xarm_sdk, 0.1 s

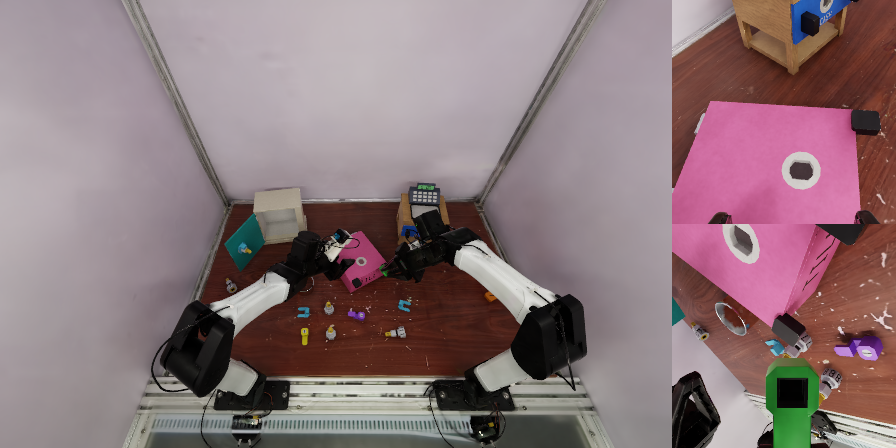R 290 -82 176, 8 67 -74, -58 -57 -58, 15. L 349 44 172, 55 -69 -47, -80 -60 -7, 57. Camera -112 59 873, 64 1 -77, 0 -100 -2
right.set_servo_cartesian([289.9, -82.0, 175.8, -141.8, 20.2, -30.6])
right.set_gripper_position(132)
left.set_servo_cartesian([349.5, 43.8, 171.8, -172.0, -61.6, -60.2])
left.set_gripper_position(503)

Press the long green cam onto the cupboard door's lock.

right.set_servo_cartesian([312.4, -99.6, 206.6, -146.3, 36.9, -47.7])
right.set_gripper_position(0)
left.set_servo_cartesian([322.3, -3.4, 196.7, -128.9, -64.6, -117.2])
left.set_gripper_position(513)
